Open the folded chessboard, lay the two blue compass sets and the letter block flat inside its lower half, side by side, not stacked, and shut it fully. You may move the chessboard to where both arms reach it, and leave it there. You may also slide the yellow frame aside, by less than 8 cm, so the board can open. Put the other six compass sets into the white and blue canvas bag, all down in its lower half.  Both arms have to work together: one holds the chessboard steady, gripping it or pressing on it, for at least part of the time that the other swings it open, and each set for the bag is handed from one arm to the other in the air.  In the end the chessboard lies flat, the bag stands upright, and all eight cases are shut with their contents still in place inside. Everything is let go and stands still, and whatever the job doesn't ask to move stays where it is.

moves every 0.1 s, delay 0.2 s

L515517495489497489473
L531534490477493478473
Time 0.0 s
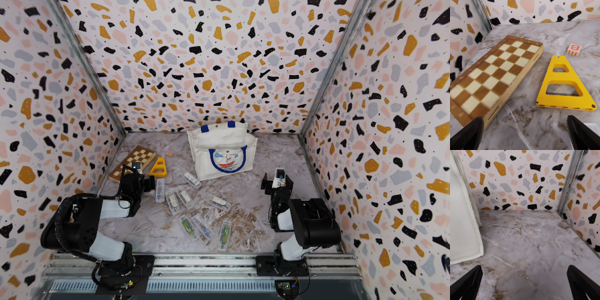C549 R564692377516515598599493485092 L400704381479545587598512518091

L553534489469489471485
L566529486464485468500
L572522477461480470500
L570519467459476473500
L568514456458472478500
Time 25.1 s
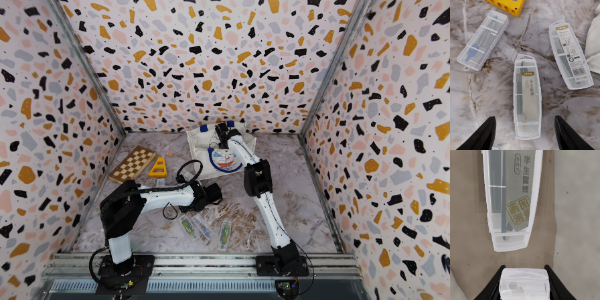C549 R502713417491596527483472595041 L458707354461576552580501560064

R499509505 L502498501
R499509505 L502498501
R499508505 L502498501
R500505505 L502498501
R499502503 L502498501
R499502502 L502498501
R498502501 L502498501
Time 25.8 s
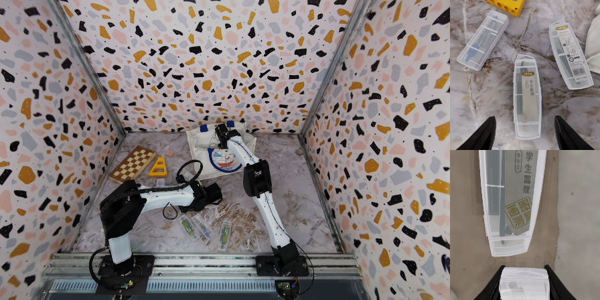C549 R502715418491596527482472594041 L458707354461576552580501560064

R498502500 L502498501
R498502500 L501499501
R499502499
R499502499
R499502499
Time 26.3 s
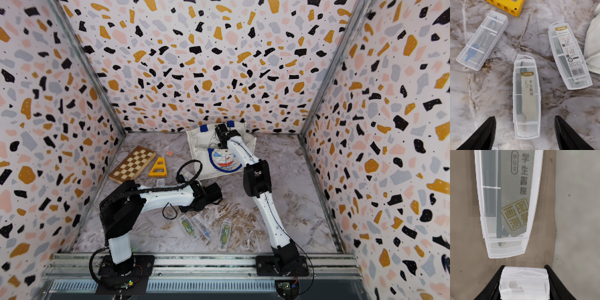C549 R501715418491596527482471594041 L458706354462576552580500560064

R500502498
R500501498
R500502498
R500502498
R500501498
R500502498
R500502498
R500502498
R500502498
R500501498499499500519 L502508501500499499500
R500501499499500500519 L504516502501499497500
R502499500500500499513 L504527502
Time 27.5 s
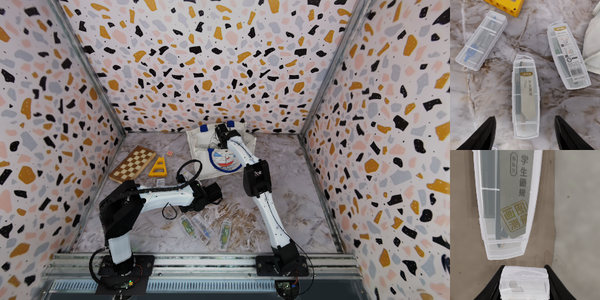C549 R501716418490596527482472594046 L459706354462576553580499559064

R503497501 L501538500
R503477499500500502500 L497543497498498502500
R503460496499500506500 L495544496497499504500
R497431501504502517500 L495537495497499503500
R493412506508505525500 L494531495497499503500
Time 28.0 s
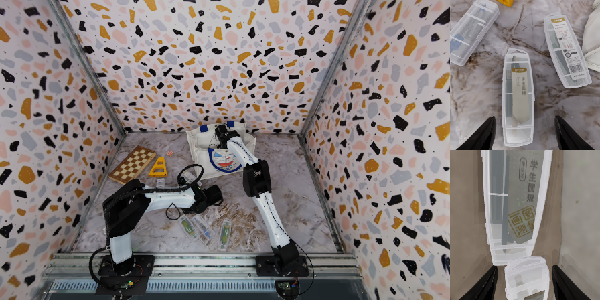C549 R500714417487596525482473595058 L460714355464576554580496559064

R494397505511511528500 L494526495497499503500
R493380506514517530500 L493524495497499504500
R495375499511527532500 L491522493497499504470
R498380492505535534500 L491519493497499504470
R503402480494542534530 L492516494497499504483
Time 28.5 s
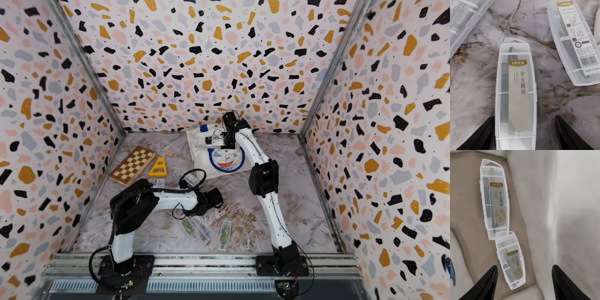C549 R499685419466587536504463593058 L460719355464576554580495560051

R508422471485547533530 L492516494497498504494
R511441463478548531516 L491516493496498504494
R512451459474548530500 L489515493496499505494
R512458455473548528500 L488506490495499506504
R512462454472549527500 L487496488493499506500
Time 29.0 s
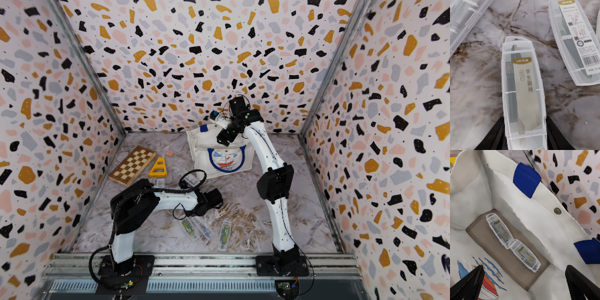C549 R501660410459580543560488579088 L460719355464576554580495560041

R512467452472549525500 L497470487488512506500
R511469451472549524500 L509444486483525504500
R510476450472548521500 L531428486482548499500
R509480451471548520500 L546425486483565495500
R510488452471548517500 L548439480489576497500
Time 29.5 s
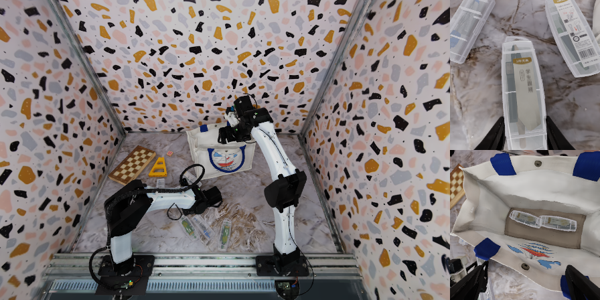C549 R506654394461585536591530529088 L463707353473582551589502545041

R510495454470548514500 L549452478495580499500
R510503455469548511500 L547459478504576498500
R509508457469548508500 L544462479510571497500
R508516458468547505500 L536467482513558496500
R507521459469545502500 L532468486514548495500
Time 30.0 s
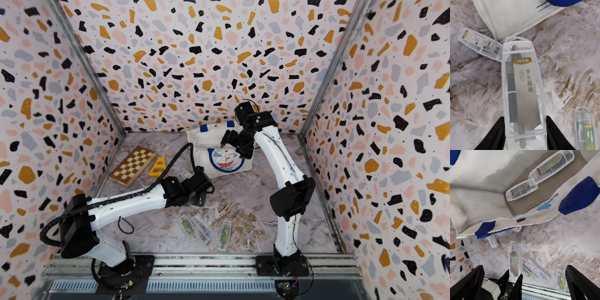C549 R509658378466592520584540462088 L477686346522586547592498460041

R503534460469534497500 L524476491512533495500
R500546461469524493500 L518481494510522495500
R487544466477509493500 L513487497507513495500
R477543471483498494500 L510489500505508495500
R471527474491496496500 L510490501503505494500
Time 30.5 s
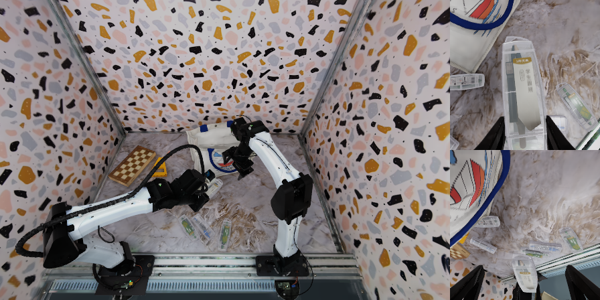C549 R509675363474596492562510423088 L483680341540581542569503428041

R471511475497499498500 L509490501503503494500
R479498481501502499485 L509490501503502493500
R486493485502502499485 L509490502503502493500
R493490491503502500491 L508491502502502494500
R498489494503501500500 L506493502502501496500
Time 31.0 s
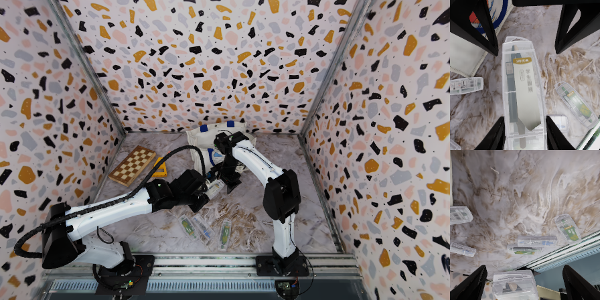C549 R498684354478595480567500425074 L484679341543580542567503425041

R500489495503501500500 L504496501
R502489496503501500500 L501498501
R502489496504501500500
R502489496504500500500
R502489496504500500500
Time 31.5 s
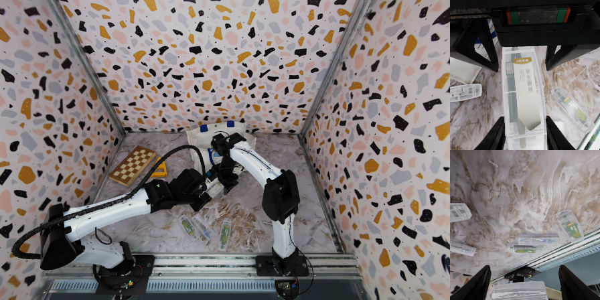C549 R497684353478595480566500425073 L485677342547577543566502425041

R502489497504500500500
R503492499
R503497500
R502502500
R502503500
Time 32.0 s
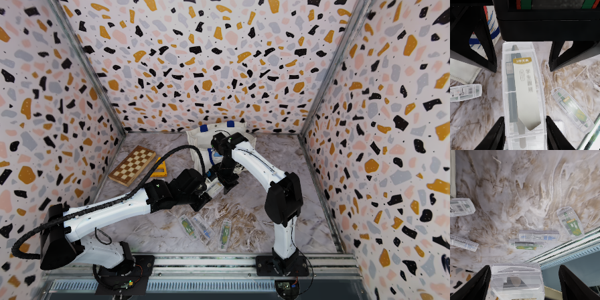C549 R497681352476596483566503425073 L485677342547577543566502425041

R501502500
R501502499
hold
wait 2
R500504502499500500461
R499508503499500500461
